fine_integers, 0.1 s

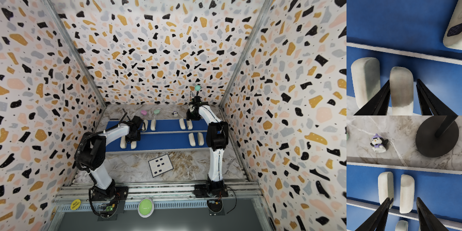R 494 -222 103, 32 17 -93, 11 -98 -15, 52. L 340 220 52, 23 17 -96, 18 -97 -13, 48. Camera -139 -40 873, 66 -4 -75, -3 -100 3
49434,-22243,10317,-29331,-1228,-5041,5155,34028,22021,5191,-29556,-2492,-3662,4841

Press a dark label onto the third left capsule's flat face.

44567,-18937,11832,-29369,-4238,-5569,5164,34146,22325,4696,-29453,-2590,-3532,3472
